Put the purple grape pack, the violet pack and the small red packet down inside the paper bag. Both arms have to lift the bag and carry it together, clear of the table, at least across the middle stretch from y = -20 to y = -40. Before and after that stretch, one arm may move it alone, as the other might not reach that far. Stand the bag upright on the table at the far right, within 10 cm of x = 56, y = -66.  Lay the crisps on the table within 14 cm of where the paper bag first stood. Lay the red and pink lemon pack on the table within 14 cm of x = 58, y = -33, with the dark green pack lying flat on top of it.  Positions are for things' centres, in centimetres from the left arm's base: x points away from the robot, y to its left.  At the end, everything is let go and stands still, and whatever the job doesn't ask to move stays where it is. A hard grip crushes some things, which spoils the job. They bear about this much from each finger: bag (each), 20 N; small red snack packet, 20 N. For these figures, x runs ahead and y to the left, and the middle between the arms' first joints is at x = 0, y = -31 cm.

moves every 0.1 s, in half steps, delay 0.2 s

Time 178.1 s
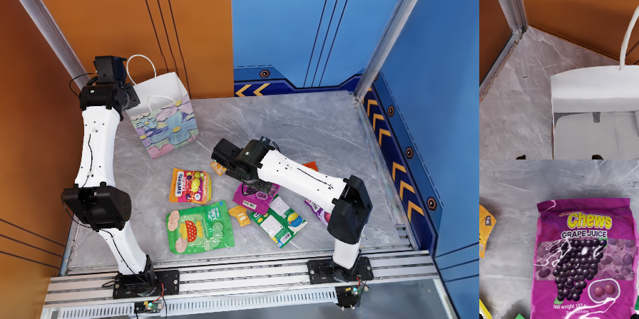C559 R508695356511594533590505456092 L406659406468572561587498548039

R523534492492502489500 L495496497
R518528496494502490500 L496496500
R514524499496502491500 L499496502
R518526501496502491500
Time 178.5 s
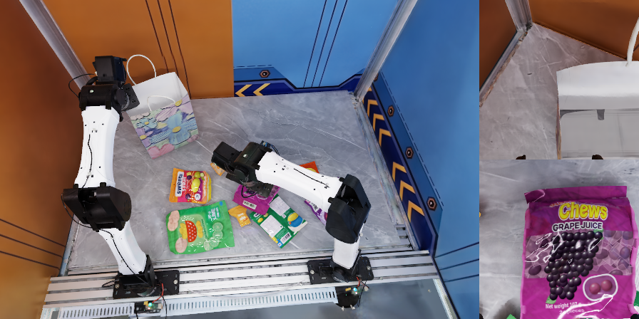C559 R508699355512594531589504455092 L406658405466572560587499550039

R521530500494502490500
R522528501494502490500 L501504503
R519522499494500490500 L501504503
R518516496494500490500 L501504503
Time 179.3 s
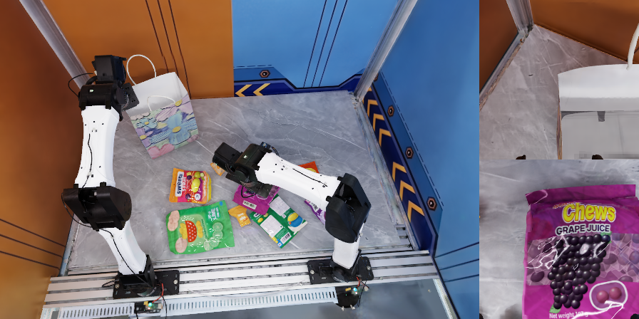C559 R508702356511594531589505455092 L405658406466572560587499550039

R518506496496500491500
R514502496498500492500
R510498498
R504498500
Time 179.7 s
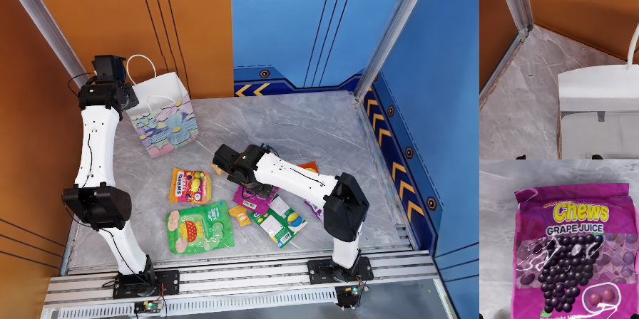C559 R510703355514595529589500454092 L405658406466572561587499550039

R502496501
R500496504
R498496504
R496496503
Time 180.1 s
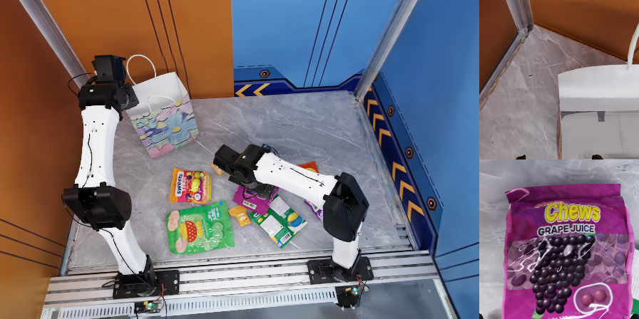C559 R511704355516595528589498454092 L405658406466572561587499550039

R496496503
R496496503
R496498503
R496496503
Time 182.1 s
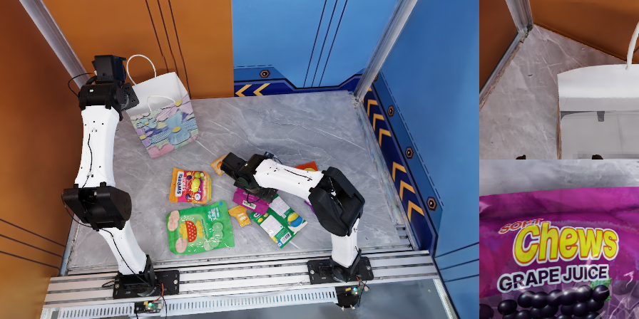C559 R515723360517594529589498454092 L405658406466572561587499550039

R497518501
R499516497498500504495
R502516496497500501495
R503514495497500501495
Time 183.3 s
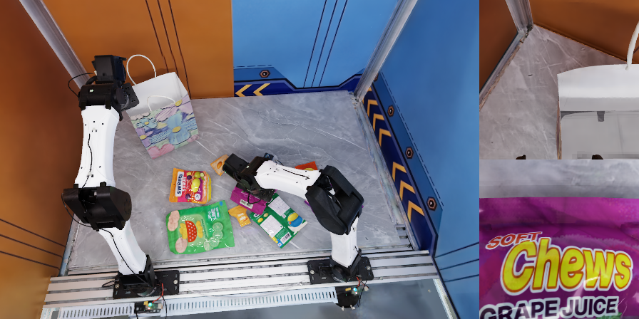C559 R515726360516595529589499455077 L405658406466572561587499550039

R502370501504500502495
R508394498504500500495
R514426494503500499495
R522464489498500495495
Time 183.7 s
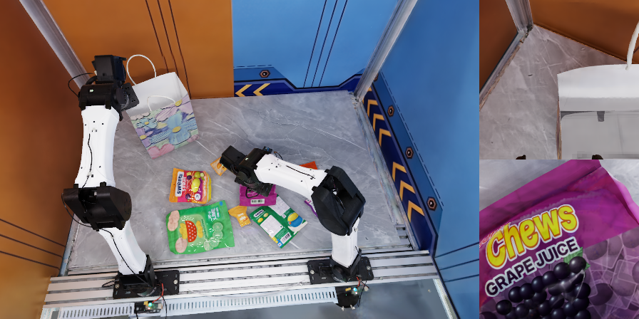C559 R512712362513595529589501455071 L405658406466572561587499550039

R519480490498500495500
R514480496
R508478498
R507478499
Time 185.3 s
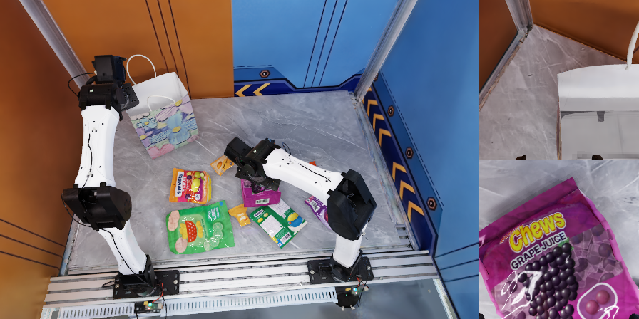C559 R516706362512595530595498470091 L405658406466572561587499550039

R486516492486440504500
R486516492486440506500
R485538499488450505500
R484558505490462506500
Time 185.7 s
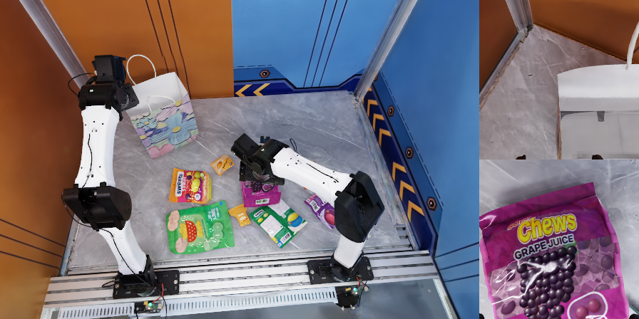C559 R517706362505596527600496496091 L405658406466572561587499550039

R481574506492476507500
R479578509494484506500
R479576509494490506500
R480566507494494506500
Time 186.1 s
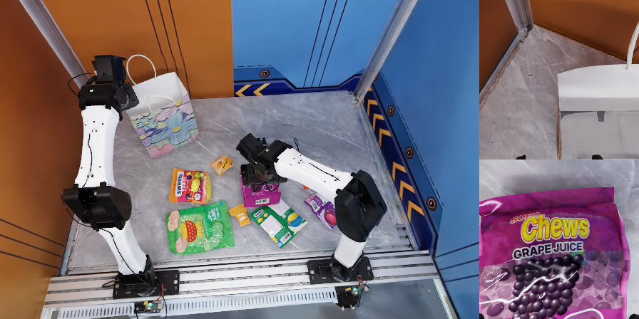C559 R518711363501597525599497510091 L405658406466572561587499550039

R484558505494496506500
R484552505494498506500
R486554501494498503500
R488556498492498502500
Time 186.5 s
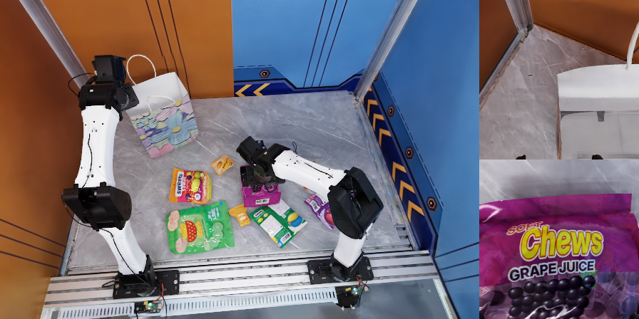C559 R517716365499597526599498511091 L405658406466572561587499550039

R490554497492498502500
R491554495492498502500
R490552497492498502500
R491548495492498502500
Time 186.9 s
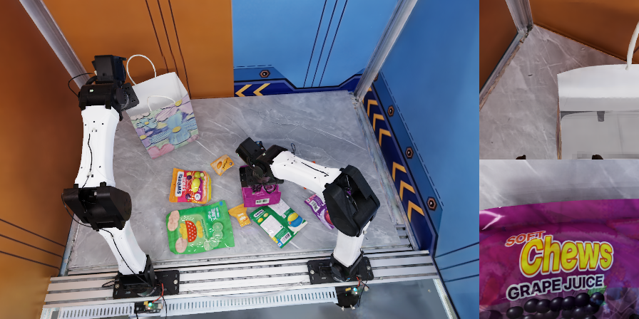C559 R516719366499597526599498511091 L405658406466572561587499550039

R492542494492498502500
R493538492492498502500
R494536490492498502500
R492536489492498502500
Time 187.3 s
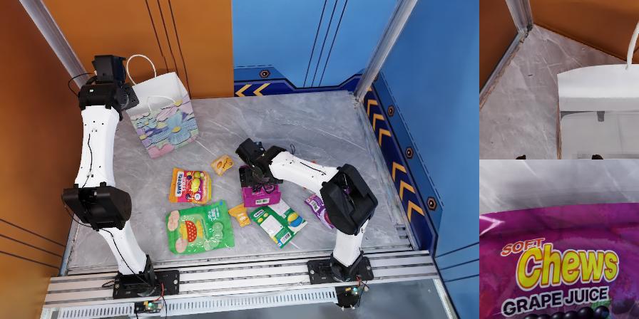C559 R516721367499596526599498511091 L405658406466572561587499550039

R494532490492498502495
R495518493495498502495
R496510495497500501495
R499502497498500499495
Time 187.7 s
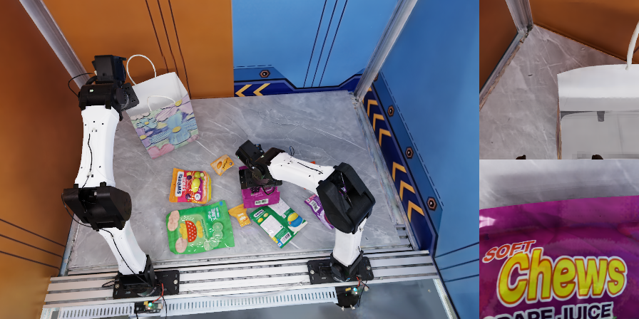C559 R515725366498597523599499512087 L405658406466572561587499550039

R499500497500500500495
R499498497500500500495
R501498498500500500495
R500496500500500500495
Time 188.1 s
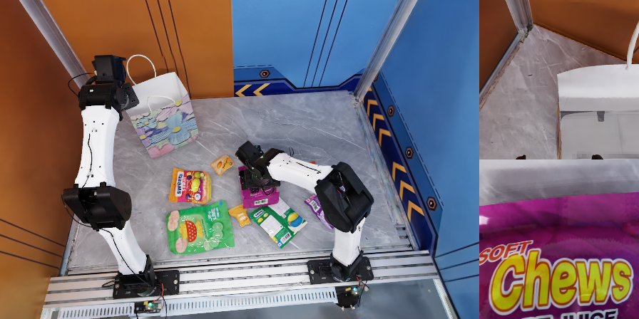C559 R515726365498597522599499512081 L405658406466572561587499550039

R500496500500500500495
R500496500502500501495
R499496502502500501495
R499496502502500501495
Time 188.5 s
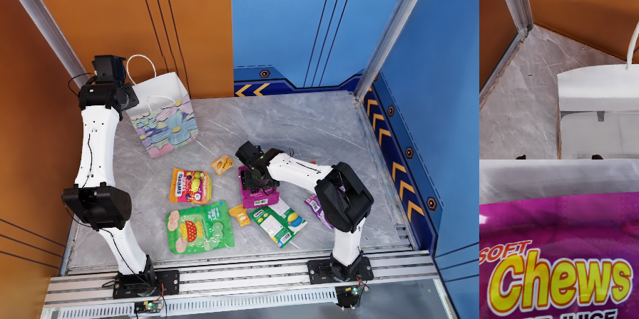C559 R515726365498597522599499512075 L405658406466572561587499550039

R500496500500500500495
R500496500500500500495
R500496500502500501495
R499496502502500501508
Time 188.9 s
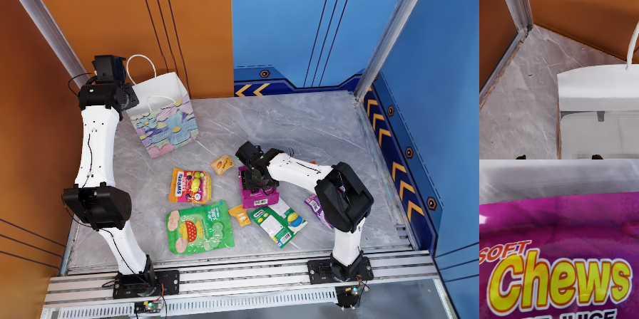C559 R515726365498597522599499512072 L405658406466572561587499550039

hold
hold
hold
hold
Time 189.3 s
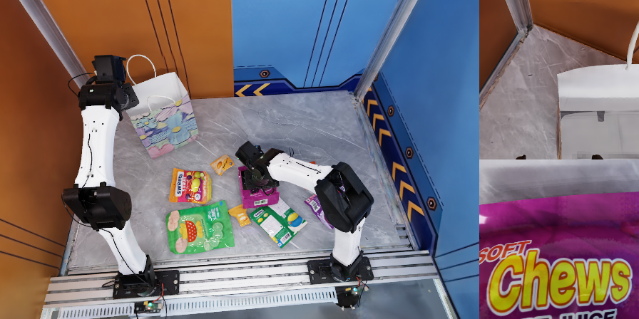C559 R515726365498597523599499512072 L405658406466572561587499550039

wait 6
R500468500 L500512504
R500438500 L499524506
R499430502 L500526509
R497416519504498502500 L496532516
R500416525502496501500 L491526525
R510438549498488499500 L486536535
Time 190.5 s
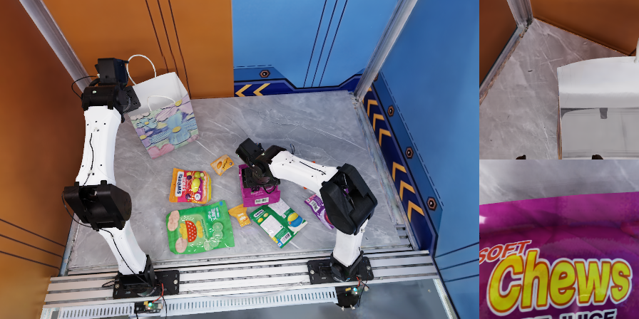C559 R515718366497597523599500513072 L405662406466573559587500550039

R517460570498482499500 L480544541
R517484561497480496500 L481540540
R513514564494476494500 L477542535
R510528566492472494500 L476538532
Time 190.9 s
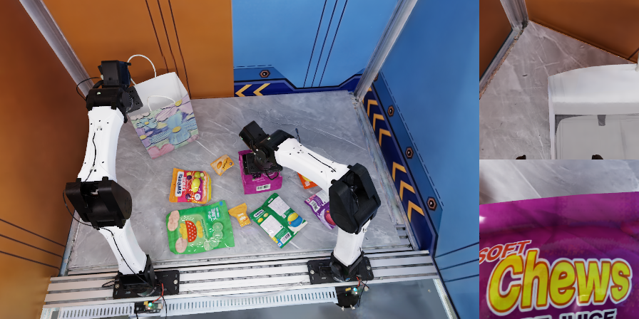C559 R517707376494596527599501516072 L405667411467573560587499550039

R507530581493470496500 L475538534
R505520566496476498500 L479532527
R507518567498474499500 L483524518
R502518572498472499500 L488512510
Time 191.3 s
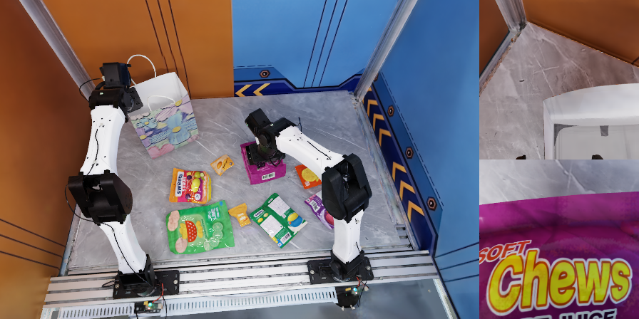C559 R520711386495597523596499526072 L402672415467572560587498550039

R503522588497470501500 L491508504
R502524569497476501500 L491508504
R506542556496478498500 L492508502499502502466
R504556548496478498500 L493508501499500502466
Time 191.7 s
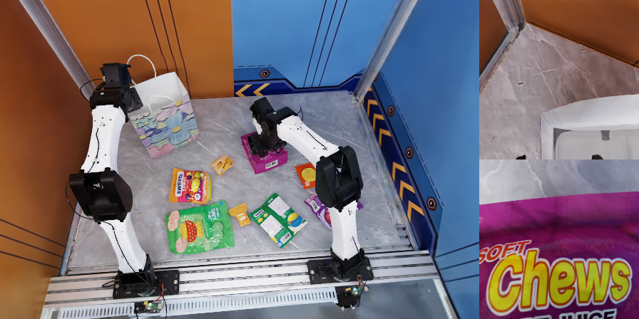C559 R522712399492597524593498537072 L402673416467572561587498550039

R498570538496482500500 L495508502499500502484
R491578525496488503500 L498508499
R493556517498492504500 L498508499
R492538511 L498508499
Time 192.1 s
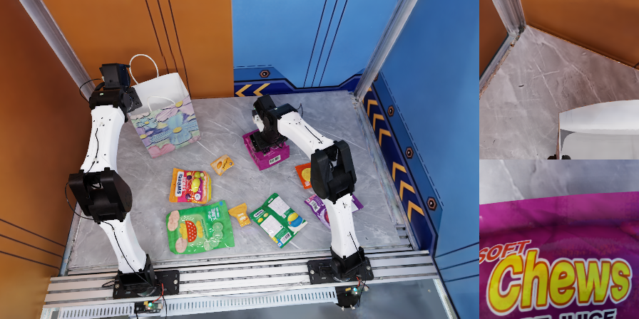C559 R523720403493597521590497544072 L401673417467572561587498549003

R492526511501496503519 L498508499
R494526511499498502519 L498508499
R496526507497498501512 L498508499
R496528503 L498506499
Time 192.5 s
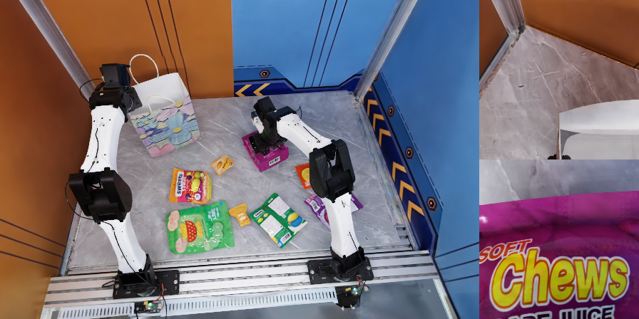C559 R523721404491597523589498545090 L401673417467572561587498549003

R497526501 L498508499
R498520499 L498508499
R500512500 L512490482506500506500
R500506500 L528472465515500510500
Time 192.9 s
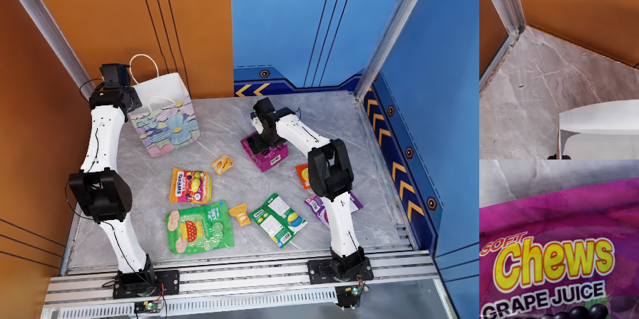C559 R522724404491597522589498546091 L401673417467571561587499549003

R501506498 L549458451525500516500
R501504498 L562448447531498519500
R501504498 L559450457527498517500
R501504498 L563448459533498515500
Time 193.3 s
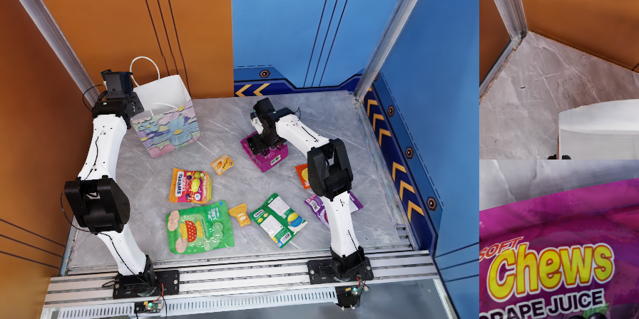C559 R522724404490597522589499546091 L406671410463564567587500549003

L560446460536496517500
L553446460537494515500
L561450458539496516500
L562456456541496517500
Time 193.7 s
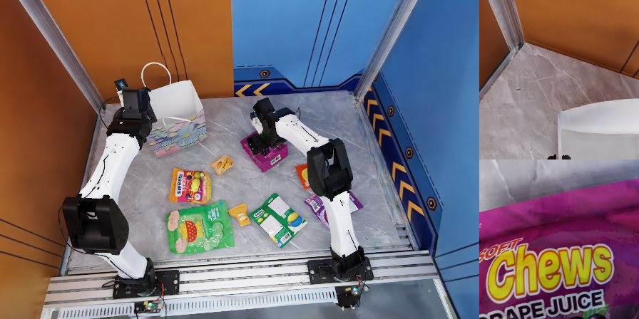C559 R522724405490597522589499546091 L416669404459552575588501547003

L552458458539494516500
L555464457541494517500
L556472455542494518500
L549474456539494516500
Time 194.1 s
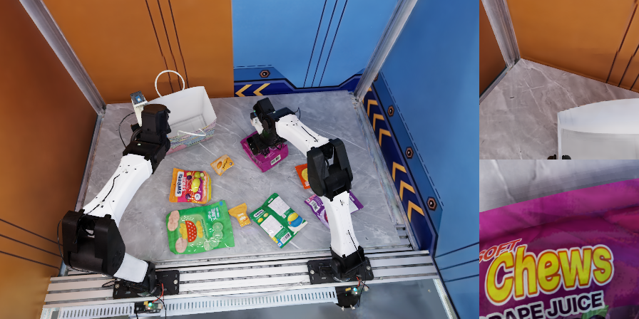C559 R522724405490597522589499546091 L426669398456536582588500547003

L548482453536496517500
L548490453536496517500
L543494453534496516500
L540498460530496516500
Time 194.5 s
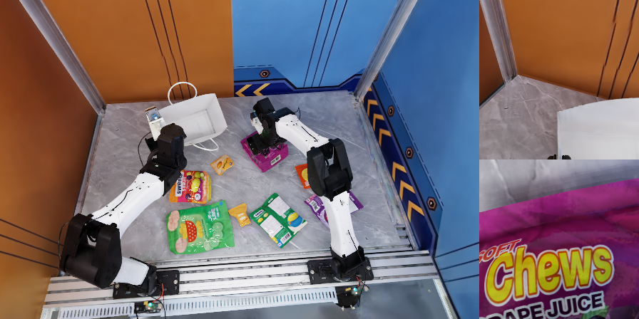C559 R522724405490597522589499546091 L435672391454518587588499547003

L530500469525496513500
L527504476521496511500
L522502480518496509500
L516502483511498508500
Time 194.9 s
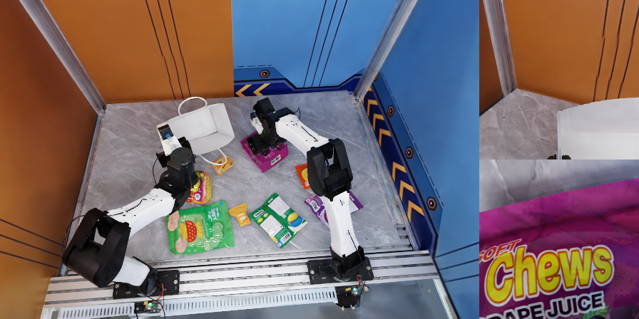C559 R522724405490597522589499546091 L440675385453503588588498547003

L511504488508498506500
L507504490504498505500
L508508493
L508510493502498505500
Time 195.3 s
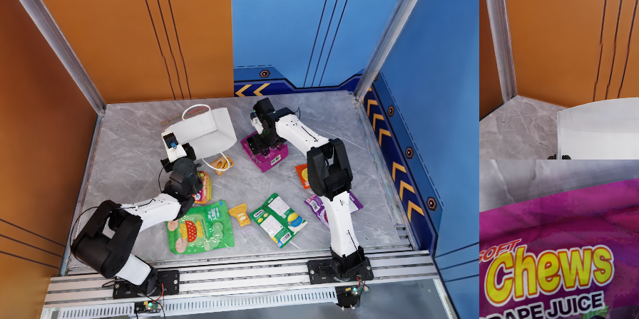C559 R522724405490597522589499546091 L442676383452497588588498548003

L510514494
L510514494
L509510496
L508508498
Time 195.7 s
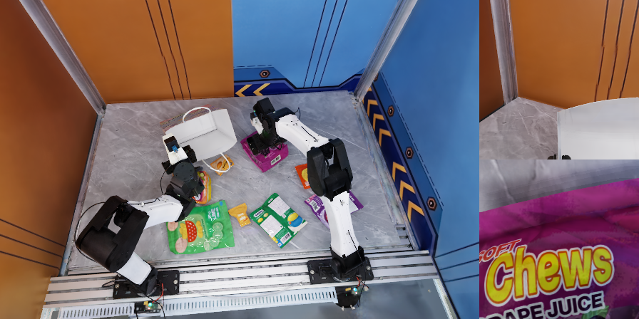C559 R522724405490597522589499546091 L442678383451494587587497549003

L508508498
L508508498
L507508499
L507508499
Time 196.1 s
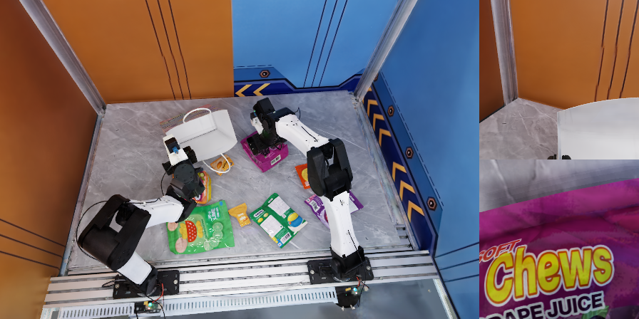C559 R522724405490597522589499546091 L442678382451494587587497549003

L506506501
L506506501
L504506502
L504506502
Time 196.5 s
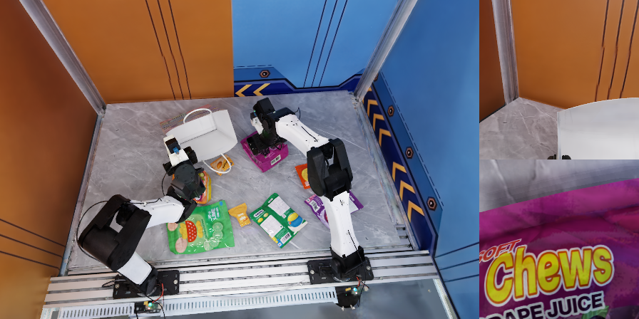C559 R522724405490597522589499546091 L443678382451494587587497549003

L503506504
L501506503
L501504503
L501504503
L501504503
L502504501
hold
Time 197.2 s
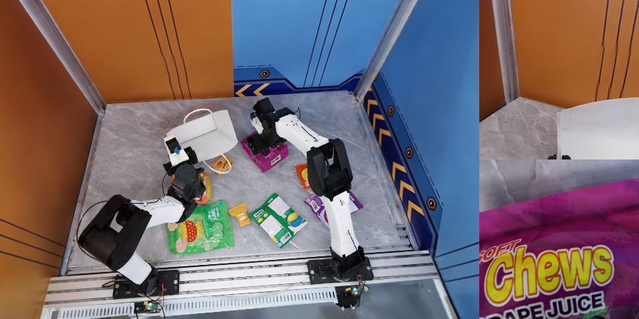C559 R522724405490597522589499546091 L443678382451494587587497549003

hold
R501464498
R502428496
R501394498
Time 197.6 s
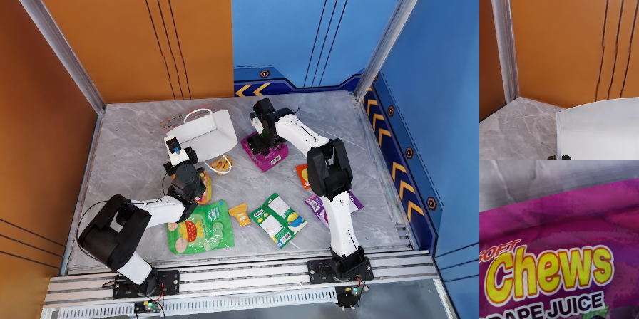C559 R522724404491597521589499546091 L443678382451494587587497549003

R496368507505502503500
R500382500508508511500
R509412487505516516500
R518448471502526526500
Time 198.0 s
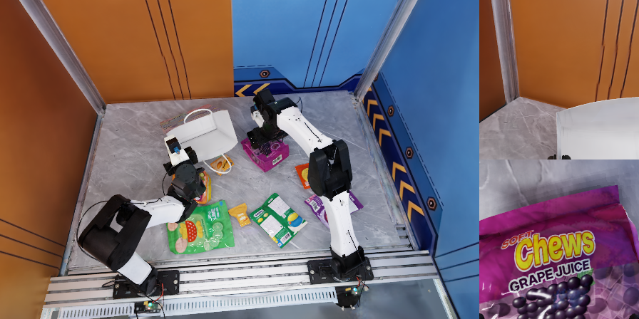C559 R522710405491597521589499545091 L443678382451494587587498549003

R520446472508536536500
R513436484518542543500
R503428499524544549500
R495430509527544551500
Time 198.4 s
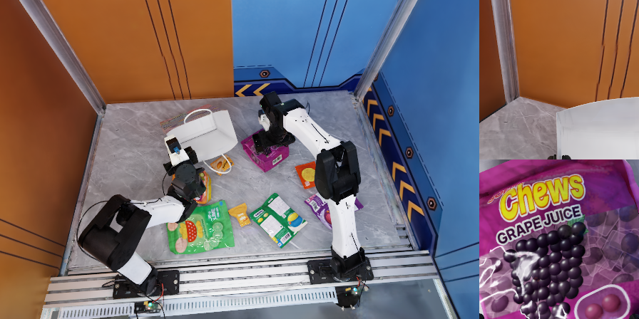C559 R528713394488599511595508531091 L443678382451494587587498549003

R496436512527544551500
R497438510527544551500
R496436512527544551500
R496434512530544550500
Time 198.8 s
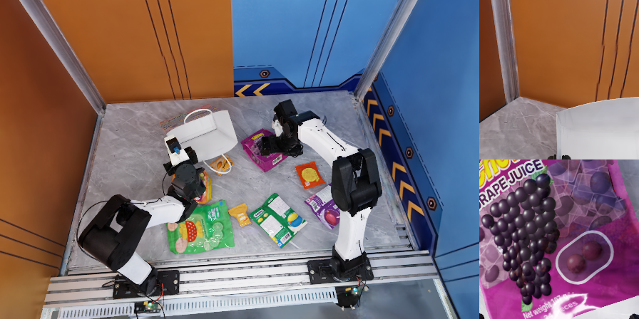C559 R532714388475596517597523510091 L443678382451495587587498549003

R497432514530544550500
R500432513530544550500
R500432516528544549500
R501432514528544549495
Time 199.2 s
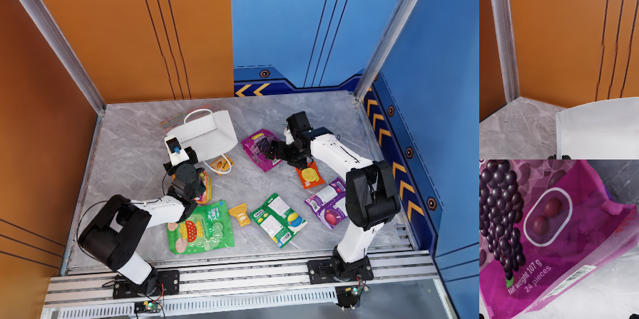C559 R535715382465590525591539489091 L443678382451495587587498549003

R501432514528544549495
R504432514528544549495
R506432514529544547495
R506432514529544547495
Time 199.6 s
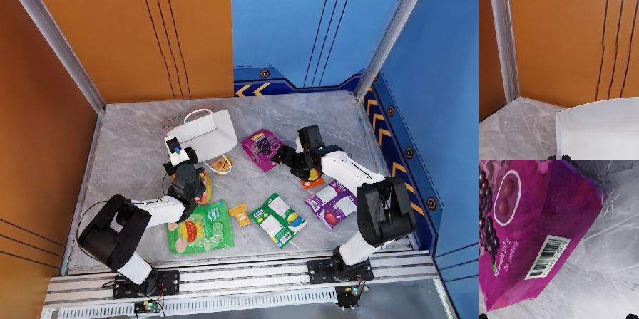C559 R538715377457584534579553469086 L443678382451495587587498549003

R507432513529544547495
R510430512529544547495
R511430513529544547495
R501436528530538541495
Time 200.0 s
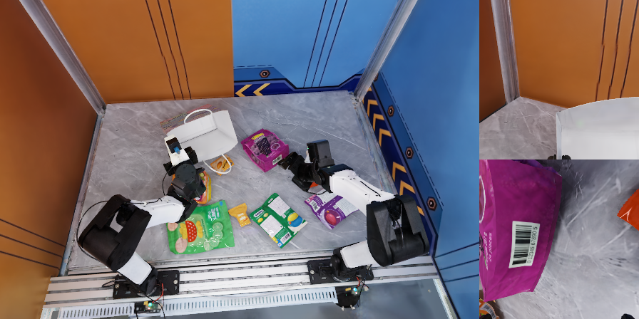C559 R541716371453576545560565453079 L443678382451495587587498549003

R492446541529534538495
R483452557531524528495
R480454562530516521495
R476456562529508513495
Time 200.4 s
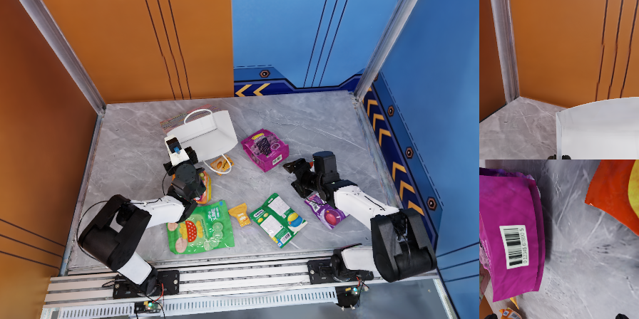C559 R542717370452568555541573445072 L443678382451495587587498549003

R477452556528506511495
R479448552528504508495
R479446552528504506495
R479444552528502506495
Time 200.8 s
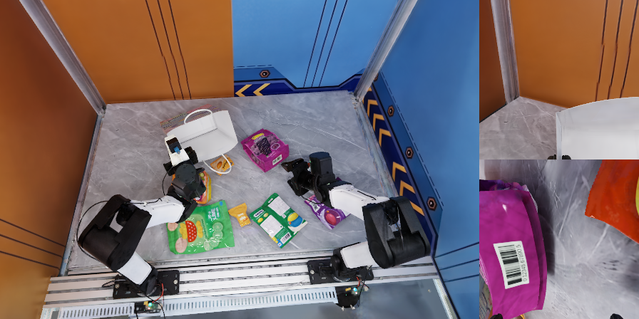C559 R540721373452567556538574444065 L443678382451495587587498549003

R478442554530502507495
R480440555530502507495
R482436551530502507495
R483434548529502509495
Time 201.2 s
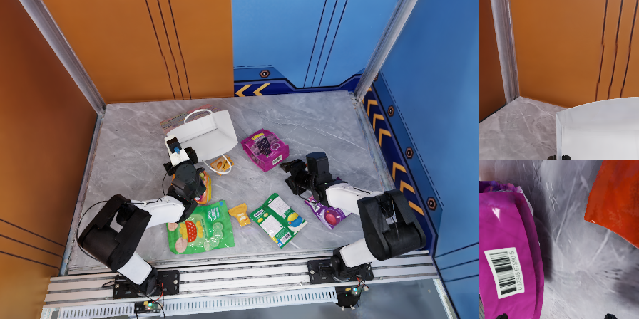C559 R539723375452568556538574444058 L443678382451495587587498549003

R485432544528502508500
R486434543528502508500
R487434541526500507500
R488436539527500505500
